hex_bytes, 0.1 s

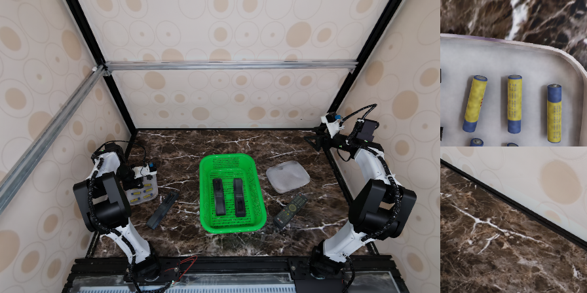R 396 607 588, -63 34 70, 74 0 67, 75. L -354 793 448, 18 97 14, 40 6 -91, 23. Camera 881, 1 76 65, 100 -1 0

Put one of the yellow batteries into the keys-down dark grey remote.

8008008008008008003298027FA800800800800C41
